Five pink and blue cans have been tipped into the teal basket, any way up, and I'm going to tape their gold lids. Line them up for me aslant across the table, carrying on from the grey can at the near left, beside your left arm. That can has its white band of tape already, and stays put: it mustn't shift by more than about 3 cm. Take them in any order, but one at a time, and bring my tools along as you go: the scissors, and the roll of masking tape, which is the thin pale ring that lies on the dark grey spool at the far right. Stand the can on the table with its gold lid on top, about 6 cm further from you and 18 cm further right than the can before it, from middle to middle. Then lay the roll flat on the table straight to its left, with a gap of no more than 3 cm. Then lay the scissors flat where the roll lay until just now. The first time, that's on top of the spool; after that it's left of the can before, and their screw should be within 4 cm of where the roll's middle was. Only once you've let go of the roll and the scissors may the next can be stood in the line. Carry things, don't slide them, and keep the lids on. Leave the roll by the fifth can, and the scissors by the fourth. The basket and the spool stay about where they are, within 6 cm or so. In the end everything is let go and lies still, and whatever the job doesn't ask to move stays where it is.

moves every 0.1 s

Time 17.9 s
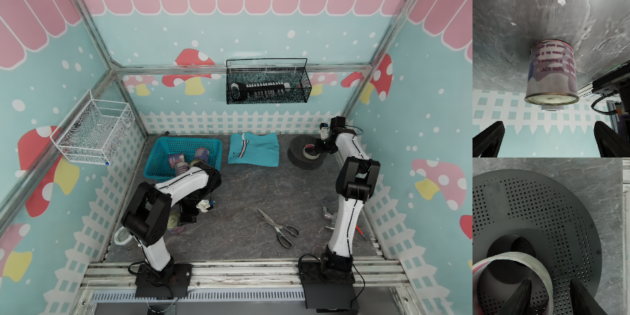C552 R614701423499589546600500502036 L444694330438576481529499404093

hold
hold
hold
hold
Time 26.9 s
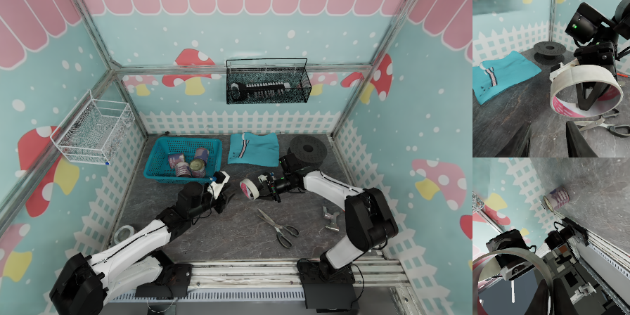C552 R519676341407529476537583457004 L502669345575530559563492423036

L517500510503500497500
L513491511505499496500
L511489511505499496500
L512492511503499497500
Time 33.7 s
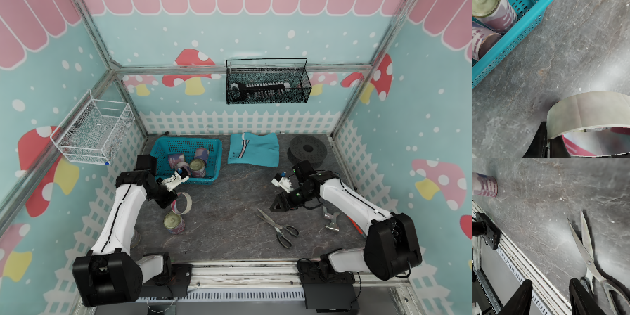C552 R542690334438578493571560537035 L442682342523594525570502428004

R505511496513495494500 L463503484485503516497
R506513496514495493500 L460503484483504518497
R505512496511496495500 L468502486486503514497
R506511497512496494500 L466502486485503515497
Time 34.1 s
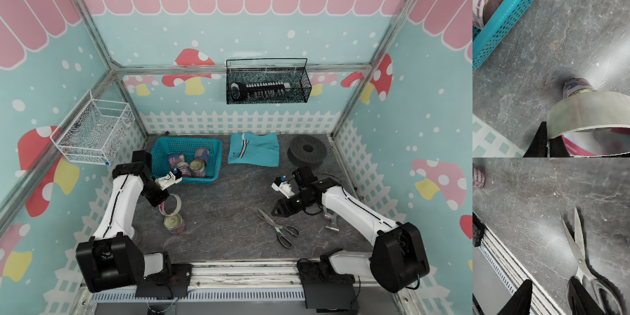C552 R544693332442582499572552546035 L431684341508599515568505427004

R506512498514495493500 L464502484484503517497
R507515495516494492500 L456503486482502520497
R507515495517494492500 L453505486481501522497
R508515497518494492500 L451507485480500522497
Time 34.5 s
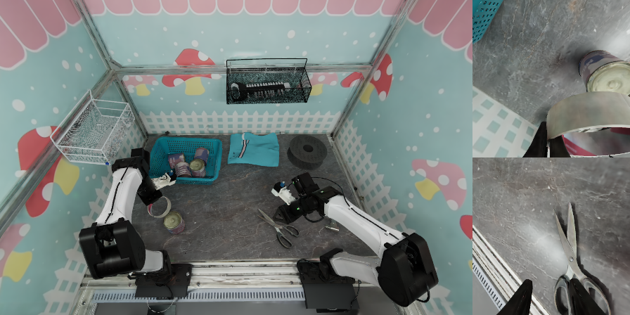C552 R546697329448585506572540557035 L419686340489599502567509426004

R508515498518494492500 L451508485479500522497
R506511501514496494500 L463505486484500516497
R505509502513497494500 L468512486485500514497
R504509503513497495500 L471519487487499512497
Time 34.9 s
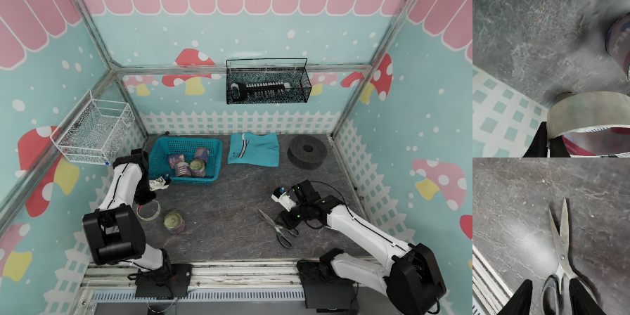C552 R548700327453587515571527565035 L409690339473596490567511426004

R504510500512497495500 L471527486486498511497
R505510500512497495500 L483536483488497504497
R504509501512497495500 L495539485492496497497
R504509501512497495500 L503539486496496493497
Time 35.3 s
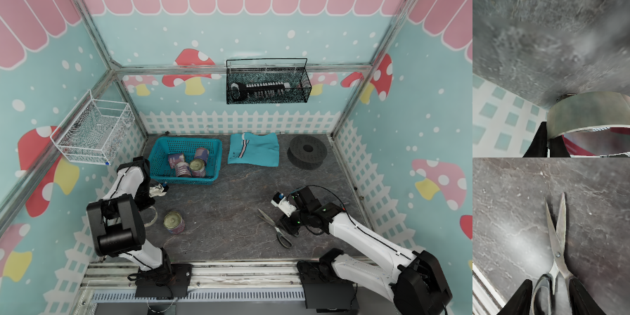C552 R549703325457588521569517571035 L404701336469593481569509428004

R504507502510498496500 L506532489497496492497
R503506502509499497500 L506528491498497493497
R503505502509499497500 L505524493498498494497
R502506501508499498500 L504523492497498495497
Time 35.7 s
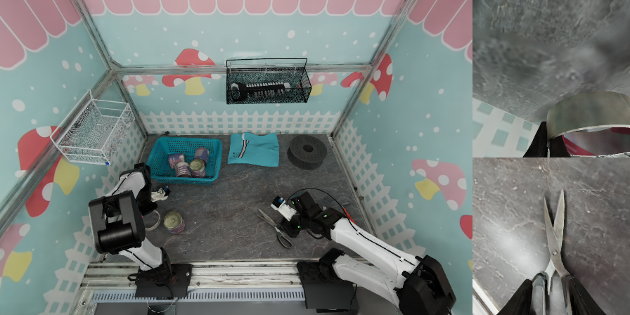C552 R550705324460588526567509573035 L405709335473595482571507430004

R502505502507499498500 L503520491496498495497
R502504503506500499500 L503517491496499495497
R501504502506500499500 L503514491496499495497
R500504502505500499500 L504513490495499495497
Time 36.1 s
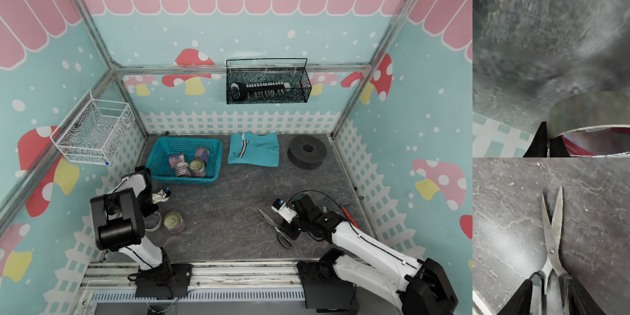C552 R551706324461588529566505575035 L404714336475595484572507431004

R500503501505500499500 L504513489495499495497
R500503502505500500500 L504513488494499496497
R501503502504500500500 L504512487494500496497
R500503502504501500500 L504508488494500496497
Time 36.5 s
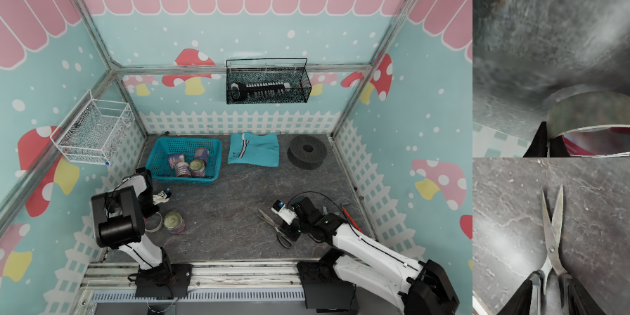C552 R551707324462587530566502575035 L405717336475596484572507431004

R499502503503501500500 L504506488494500496497
R499502503 L504504488494500496497
R499501503 L504504487494500496497
R499501503 L504503486493500496497
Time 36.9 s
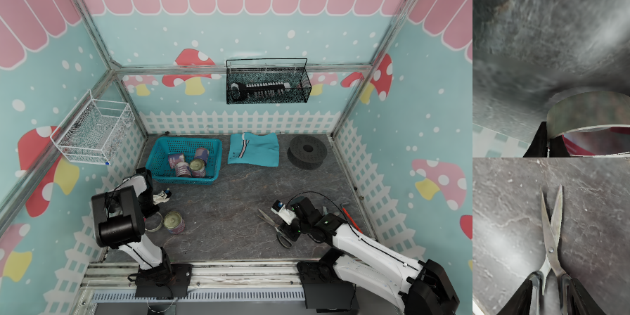C552 R551707324463587532566501575035 L405717336475596485572508431004

R499501502 L504503486493500496497
L504503486493500496497
L504501489495500497497
L503500493497500498497
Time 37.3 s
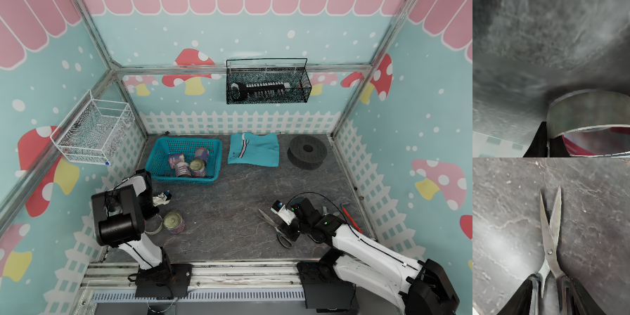C552 R551707325463587533566500575035 L405718334478596480572502431004

L502500496
L501500498
hold
hold
